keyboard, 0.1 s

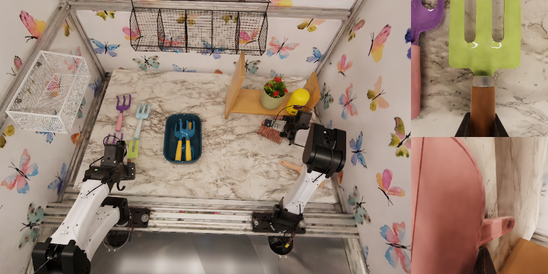R 400 903 579, 1 66 75, 16 -74 65, 0. L -304 860 310, -6 91 41, 100 4 6, 23. Camera 914, 2 88 48, 100 -2 0

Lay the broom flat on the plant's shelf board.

L> a5 f6 s1 x7
